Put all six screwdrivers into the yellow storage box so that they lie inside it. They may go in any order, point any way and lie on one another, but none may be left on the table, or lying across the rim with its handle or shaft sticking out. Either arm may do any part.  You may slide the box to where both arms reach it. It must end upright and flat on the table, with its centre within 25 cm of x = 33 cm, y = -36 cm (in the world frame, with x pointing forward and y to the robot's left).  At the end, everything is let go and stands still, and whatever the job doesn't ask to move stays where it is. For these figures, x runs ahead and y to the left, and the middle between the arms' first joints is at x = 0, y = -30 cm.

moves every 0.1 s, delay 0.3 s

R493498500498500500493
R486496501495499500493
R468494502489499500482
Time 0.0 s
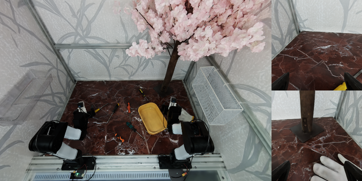C551 R569699380519535592598494481094 L400699370474522594596504526095

R452489505485499501486
R437491505478498501478
R433501500470500500485
R432512494465500499493
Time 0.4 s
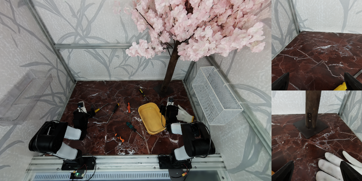C551 R558699381515543589599492487074 L400699370474522594596504526095

R432522489461500498500
R435529484459500497500
R436528483460499497500
R434524483461497499500
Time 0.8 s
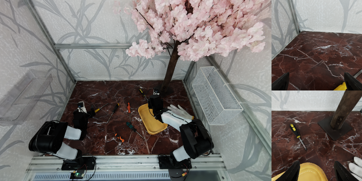C551 R530694386505563578600494499060 L400699370474522594596504526095

R432522482462496500500
R436522480464495501500
R442522478466494500500
R462521476472496499500
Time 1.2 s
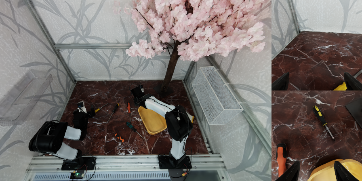C551 R504699387501585553600494507060 L400699370474522594596504526095

R477518478477497498500
R495513478484499497500
R501508483489500498500
R503505487493501498500
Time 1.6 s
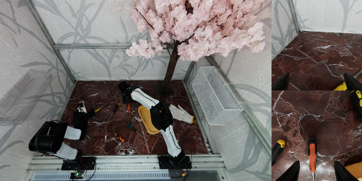C551 R486704386496595530599500514060 L400699370474522594596504526095

R502503491496501498500
R501502494497501498500
R501502495
R500501496
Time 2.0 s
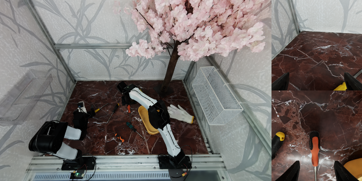C551 R486706383497597524599500515060 L400699370474522594596504526095

R499502497
R499503498
hold
hold
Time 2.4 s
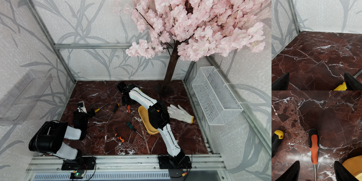C551 R486706382498598522599499514060 L400699370474522594596504526095

hold
hold
hold
R496507505500499501500
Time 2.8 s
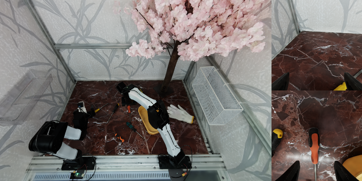C551 R486706381498598521599499514060 L400699370474522594596504526095

R493516510500498501500
R491529513
R492539516
R494537516
R496531515502498501500
R497521511502498501500
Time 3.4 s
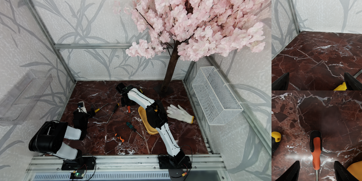C551 R484714383499598520599498514060 L400699370474522594596504526095

R500516509502498501500
R502511506
R503508504
R504507503
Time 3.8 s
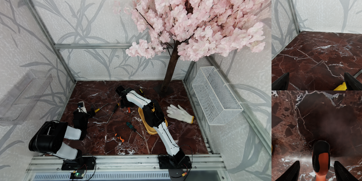C551 R482721386498598521599499516060 L400699370474522594596504526095

R504507503
R505507502
R505507502
R505506502
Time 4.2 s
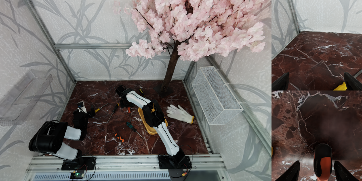C551 R481721386497598522599499516060 L400699370474522594596504526095

R503502503
R501501502
hold
hold
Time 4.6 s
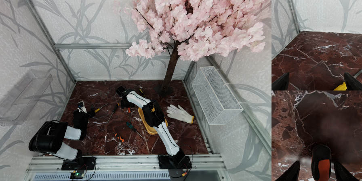C551 R482723387497598521599499517060 L400699370474522594596504526095

hold
hold
R500501499500500500460
R500500499500500500460
R500500499500500500461
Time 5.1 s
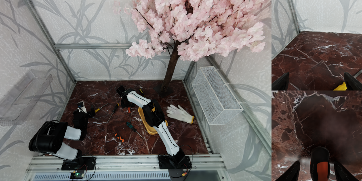C551 R482723387497598522599499517060 L400699370474522594596504526095

R499499500500500500472
R499499500500500500472
R499499500500500500472
R500480497
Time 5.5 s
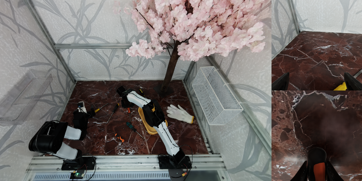C551 R483723387497598521599499517029 L400699370474522594596504526095

R501461495
R510440485
R517421477502499502490
R535425470502497502490
R548433469503495503490
R560451470503494502490
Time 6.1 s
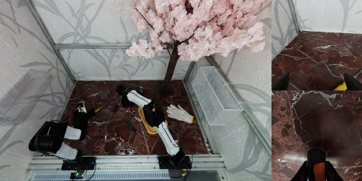C551 R485717384500598518599497517029 L400699370474522594596504526095

R565467475503494502490
R558477480504493503490
R549479483506492504490
R531480491507492505490
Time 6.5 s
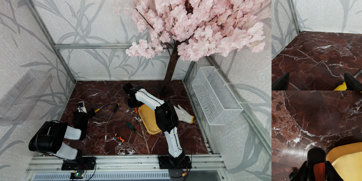C551 R504704372499599516598497520029 L400699370474522594596504526095

R518483496507493505490
R505484502507495504490
R499486503506496504490
R498484504506498503490
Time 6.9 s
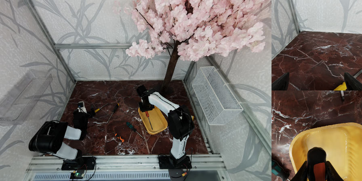C551 R519703366498599516597498525029 L400699370474522594596504526095

R498482504506499503490
R499482503505500503490
R499482503505500503490
R499484503504500503490
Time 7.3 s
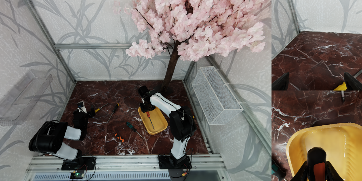C551 R519704366497599517596498528029 L400699370474522594596504526095

R499489502503500502490
R499495502
R499499502
hold
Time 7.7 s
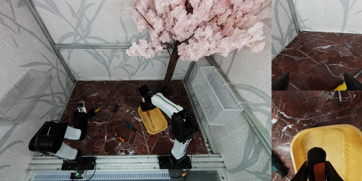C551 R519700367495598520596499528029 L400699370474522594596504526095

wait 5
R500510504
R501521505
R501538504
R502555500
R501559497497500498490
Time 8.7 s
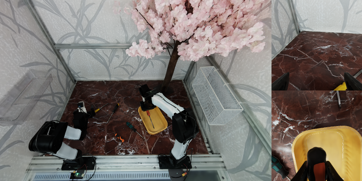C551 R519699369493597523596500528029 L400699370474522594596504526095

R500553499
R499536501
R499526502
R500518500
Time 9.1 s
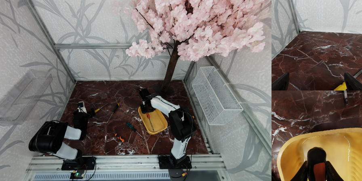C551 R520713368495598521596499528029 L400699370474522594596504526095

R501516497
R502516494497500498490
R503516492496500498490
R504516491496500498514
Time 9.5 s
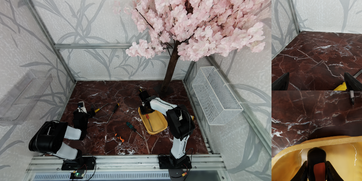C551 R518716370493597524596500527029 L400699370474522594596504526095

R504516491496500498512
R504514492496500498511
R502509495497500498500
R501504498
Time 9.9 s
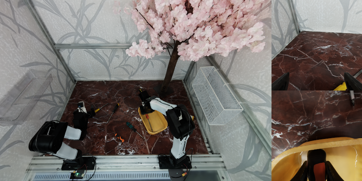C551 R519717370493597524596500527040 L400699370474522594596504526095

hold
R500478498
R499457498
R492433492499497500500
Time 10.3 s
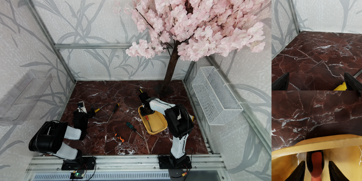C551 R519720369494598521596500528040 L400699370474522594596504526095

R485414486501495500500
R473427466499489499500
R464451447496485497500
R459479433493482495506
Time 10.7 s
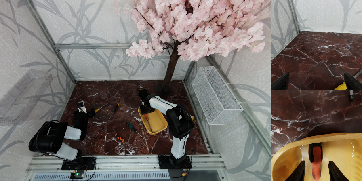C551 R517707370494598521596500529040 L400699370474522594596504526095

R458492431493481494506
R456494434495481495508
R455495436496481496506
R454499438497481497505
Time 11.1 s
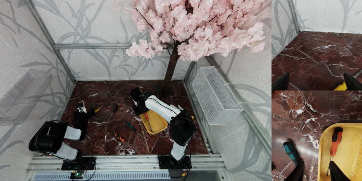C551 R501697353492598516587499549046 L400699370474522594596504526095

R452503441497482498500
R454509448497484498500
R458513453497485499500
R469514466498490500500
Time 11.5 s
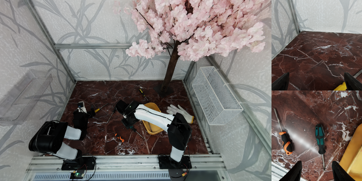C551 R485698331492599510572499569053 L400699370474522594596504526095

R476512477499493501500
R484505490500497502500
R490500497
R494496499
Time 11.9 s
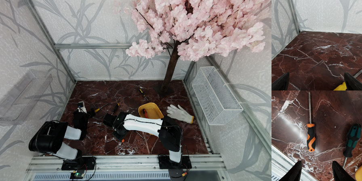C551 R474705318494600506560499580053 L400699370474522594596504526095

R495495499
R495495499
R495495499
R496495499
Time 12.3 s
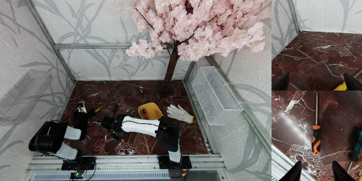C551 R473706317494600506560499580053 L400699370474522594596504526095

R497496499
R499498499
hold
hold
hold
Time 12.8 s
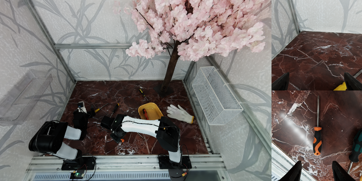C551 R472705317493600506560499580053 L400699370474522594596504526095

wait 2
R500510501500501500500
R499519502
R497534503
R498547504
R497547504
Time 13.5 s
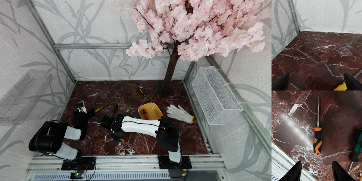C551 R471705317492599507560500580053 L400699370474522594596504526095

R495540505
R493526506501501503500
R494518506501501503500
R497512505
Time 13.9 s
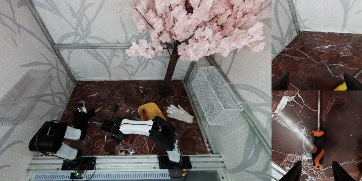C551 R472719317495600505560499580053 L400699370474522594596504526095

R501509503
R503508502
R504508501
R505508501
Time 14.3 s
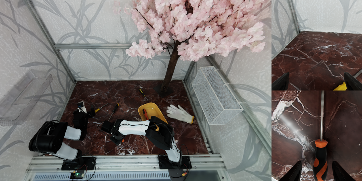C551 R469721318492599506560500580053 L400699370474522594596504526095

R505508501
R504507501
R502504501
R501502501
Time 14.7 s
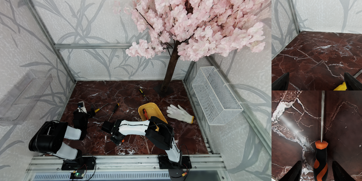C551 R470722318492599506560500580053 L400699370474522594596504526095

hold
hold
hold
hold
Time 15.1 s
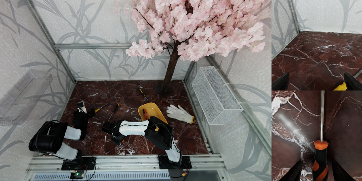C551 R470723318493600506560500580053 L400699370474522594596504526095

R500499501500500500460
R500499501500500500460
R500499500500500500467
R500499500500500500477
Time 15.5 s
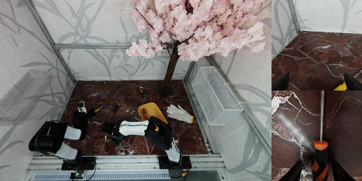C551 R470723318493600506560499580034 L400699370474522594596504526095

R500499500500500500477
R500499500500500500477
hold
hold
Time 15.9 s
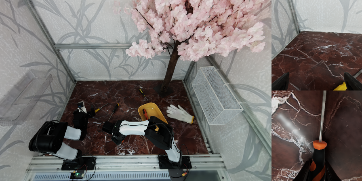C551 R470723318493600506561499580024 L400699370474522594596504526095

R501480499
R502461498
R514441500500502500490 L506498501496501501492
R524425503501504502490 L513495502492502501492
R546433511501509503490 L531494505481506503479
R562451519501513501490 L544494508472508504483
R576473524500516499490 L558507507459512505475
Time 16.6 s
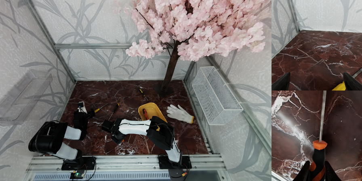C551 R473713318494600505561499579024 L402699370475525594597505524088

R583487524498516497490 L563525500448515507483
R582490524499515498490 L565539492441519508491
R579488525500514500490 L565546486439522508500
R576488525501513501490 L560546480444524505500
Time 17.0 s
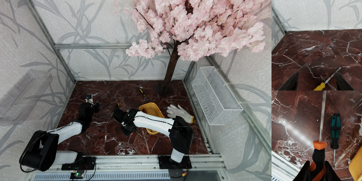C551 R495701327494600507575500566024 L422689379489544589599511507056

R576490525501512501490 L555540477449524502500
R569494521501510500490 L538532474461520500500
R561496518500507500490 L527524476471516500500
R542499511500503500490 L513516477481510500500
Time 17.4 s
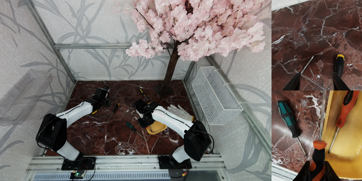C551 R522699338496600508588500547024 L444698382504582558597511477056

R528500507501500501490 L507508484488506500500
R511500501501497501490 L503503489493504500500
R502498499502496501490 L503500494496503500500
R498495501503497502490 L502499497497502500500
